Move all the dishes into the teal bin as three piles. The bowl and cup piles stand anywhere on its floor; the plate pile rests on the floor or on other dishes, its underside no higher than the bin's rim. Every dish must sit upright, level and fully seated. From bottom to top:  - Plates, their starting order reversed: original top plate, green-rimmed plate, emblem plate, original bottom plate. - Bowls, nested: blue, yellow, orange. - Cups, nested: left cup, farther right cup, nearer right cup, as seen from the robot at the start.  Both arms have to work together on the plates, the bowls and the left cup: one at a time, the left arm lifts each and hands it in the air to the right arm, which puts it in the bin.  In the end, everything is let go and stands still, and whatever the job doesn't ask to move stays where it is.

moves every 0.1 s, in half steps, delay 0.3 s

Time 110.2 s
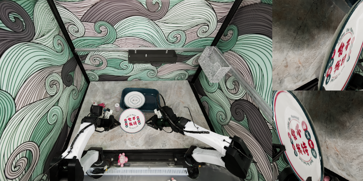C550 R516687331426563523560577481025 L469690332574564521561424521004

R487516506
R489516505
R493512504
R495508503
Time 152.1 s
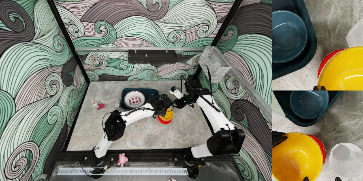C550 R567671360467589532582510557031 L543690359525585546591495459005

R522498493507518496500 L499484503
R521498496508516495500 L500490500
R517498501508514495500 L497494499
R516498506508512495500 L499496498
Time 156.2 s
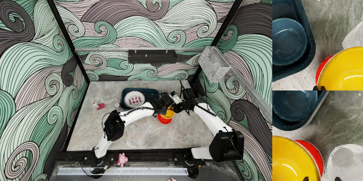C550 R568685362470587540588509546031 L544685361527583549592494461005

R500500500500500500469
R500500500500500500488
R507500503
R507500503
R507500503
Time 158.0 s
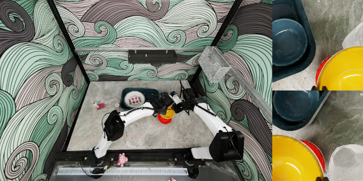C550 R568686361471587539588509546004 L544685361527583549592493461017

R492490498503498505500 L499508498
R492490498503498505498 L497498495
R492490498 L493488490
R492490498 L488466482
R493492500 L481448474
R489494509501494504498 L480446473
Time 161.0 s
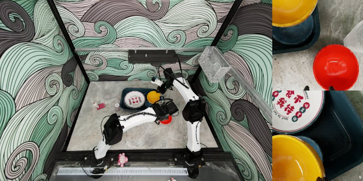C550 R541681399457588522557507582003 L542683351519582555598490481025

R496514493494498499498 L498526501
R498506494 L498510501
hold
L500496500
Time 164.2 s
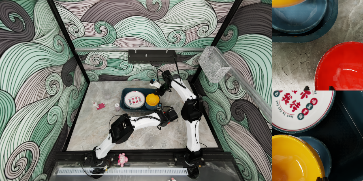C550 R539688397454588514554515583003 L543703352509582557600492497025

R503564498485504503498 L489534509499498506500
R503556498488504503498 L488530508499498506500
R502552499489504502498 L488528508499498506500
R502550499491504501498 L488526508499498506500
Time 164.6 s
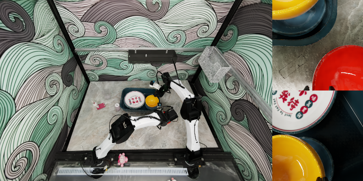C550 R538694397452587510554520581003 L543704353509582557600490497025

R503550498491504501498 L488528508499498506500
R503550498490504499498 L488524508499498506500
R503544498490504499498 L492516505
R503536498491502501498 L497504502
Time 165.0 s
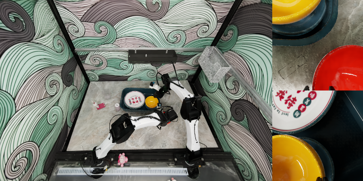C550 R538697397451587510554521581003 L543706353509582557600491498025

R504538495490502499498
R504538495488502500498
R505538492488502500498
R505538492488502500498
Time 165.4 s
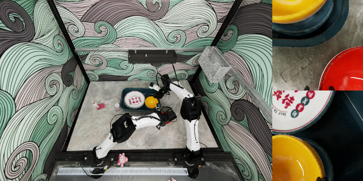C550 R538698397451587511555521581003 L542708354507582557600493499025

R506536494490502499498
R504532495490502499498
R502522496493502500498
R501508497
hold
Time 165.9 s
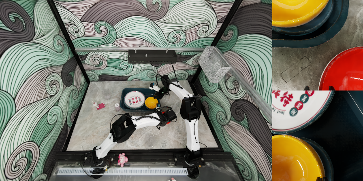C550 R538701397451587509555523581003 L542708354507582557600493499025

R499496498
R499496498
R499496498
R499496498
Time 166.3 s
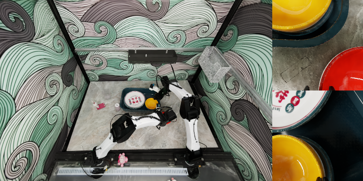C550 R539704397451587507555525580003 L542708354507582557600493499025

R499496498
R499496498
R499496498
hold
R500496500
R500496500
R500496500
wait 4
R500496500502500499514 L500498500500500500474
R500496500502500499512 L500498500500500500474
R500496500502500499509 L500498500500500500491
L500498500498500501495
L500498500498500501495
R503498501 L500498500498500501495
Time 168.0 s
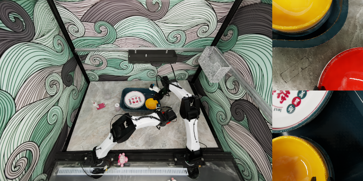C550 R538703396450587507555526579015 L542708354507582557600493499005

R506484501
R506470501
R507442500 L503490501
R507416503 L503482501
R507410503 L506478501
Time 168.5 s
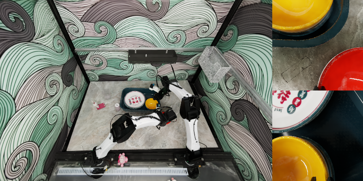C550 R538703396450586506555526579015 L541708354506582557600494499005

R535408480502508496500 L509450503
R561414455498516494500 L513420506502500492495
R579428441497520492516 L516402506503500491495
R580438443500522493516 L513398506503500491495
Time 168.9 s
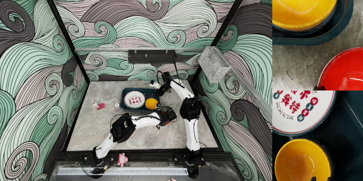C550 R538690397449586510555523580015 L540707353503583556600497498005

R574458449501522490509 L507400503502500492495
R553488468500516488500 L503424501503500493495
R550500467500518488500 L498442511501508494495
R552504459502520489500 L494456523501518494495
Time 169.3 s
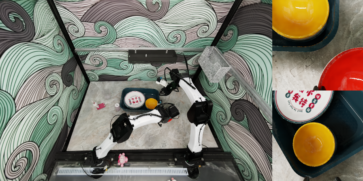C550 R547677389450585514561523576030 L541698354504583556600496498005

R562500448504524488500 L494450535502524492495
R552490471510520489500 L497446535503518486495
R545492480510518489500 L504446536505518482495
R537506483508516490500 L512456530507518481495
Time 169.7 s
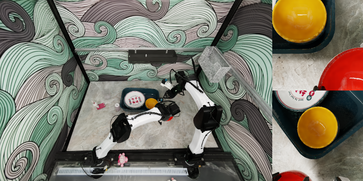C550 R555673378453587517568524569030 L540691355504584554600500493005

R538518478502516489500 L516464525505518482495
R536514481502516489500 L516466525505516482495
R532506491505514490500 L519462526507514481495
R527510497505512490500 L517460522507510481495
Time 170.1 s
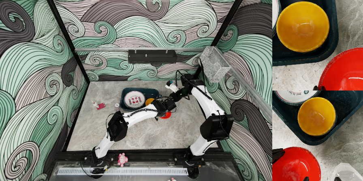C550 R560670372455586524573520565030 L537689359507584553599500486005

R526512500503510491500 L519458521507508478495
R524514504503510491500 L518456520507506478495
R524514504503510491500 L516456521507506478495
R523512502503510491500 L516454521507506478495
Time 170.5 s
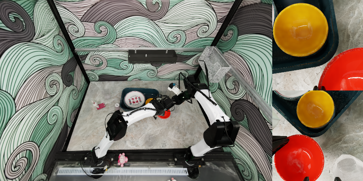C550 R563670366458587527577519561030 L537690361510585552598501479005

R523512502503508491500 L516456521507506478495
R522510507503508491500 L516456518507504478495
R519512514502506492500 L518456517507502478495
R516514518502506492500 L519456514507500478495
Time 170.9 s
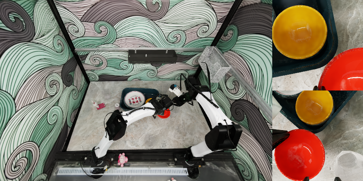C550 R564670363459587529579518559030 L537690362512585551597501475005

R516514518502504492500 L519456514507500478495
R515514516502504492500 L517456515507500478495
R515514516502504492500 L516460513507500481495
R512514514500504493500 L514470510506500487495
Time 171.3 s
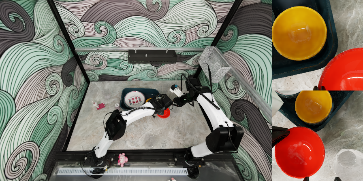C550 R565670363460587530580517558030 L537690362513585551597500474005

R509512511 L512486507503500491495
R504510507 L508500502
R502510503 L504504499
R499506503 L500506500
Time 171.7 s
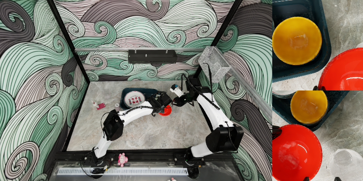C550 R566670364462587532581514557030 L538684364520582553596494474005

L499506498
L497506499
hold
hold
